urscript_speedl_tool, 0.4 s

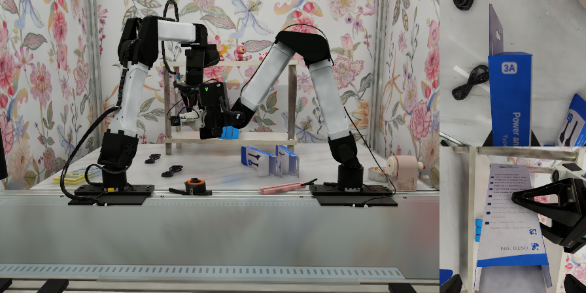R -39 148 1305, -12 4 99, -7 -100 3, 88. L -90 145 1392, -7 99 10, 82 0 57, 21. Camera 333, 0 19 98, 100 1 0

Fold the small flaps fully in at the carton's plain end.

speedl(in_tool([0.000, -0.001, 0.000, 0.00, 0.00, 0.00]), a=5) # right
rq_move(14) # right
speedl(in_tool([-0.002, -0.004, 0.003, 0.01, -0.02, 0.01]), a=5) # left
rq_move(201) # left
